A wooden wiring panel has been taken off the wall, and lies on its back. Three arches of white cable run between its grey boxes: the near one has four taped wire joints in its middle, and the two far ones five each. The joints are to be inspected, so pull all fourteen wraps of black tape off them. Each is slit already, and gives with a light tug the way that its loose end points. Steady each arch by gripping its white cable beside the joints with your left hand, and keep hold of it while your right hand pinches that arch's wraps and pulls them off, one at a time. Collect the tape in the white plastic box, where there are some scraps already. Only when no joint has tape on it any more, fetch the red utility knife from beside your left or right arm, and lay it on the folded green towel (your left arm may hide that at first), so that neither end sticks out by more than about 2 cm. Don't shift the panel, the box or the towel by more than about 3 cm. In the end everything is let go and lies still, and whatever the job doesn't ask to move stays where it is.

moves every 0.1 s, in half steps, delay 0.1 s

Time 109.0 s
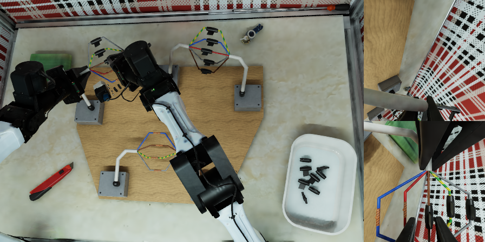C573 R423702349424541551482412544024 L405702345536560572472434570010

R484506511
R492508500
R496510494494500498500
R496508492494500498500
R496508494494500498475
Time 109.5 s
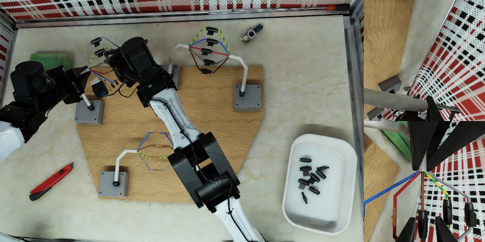C573 R421702352424540552482411542024 L405702345536560572472434570010

R496508492496500498475
R496500496498500500491
R498502496498500500491
R498500496498500500491
R500498492496486508491
R501496488493470514491
R501494486491456520491
R497492478489444525491
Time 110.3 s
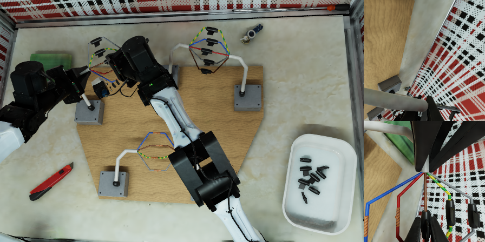C573 R421703351421540546482412544010 L405702345536560572472434570010

R503488474491444526491
R507486472493446524491
R513484471497462516491
R517484473498476510491
R521484475500488504491
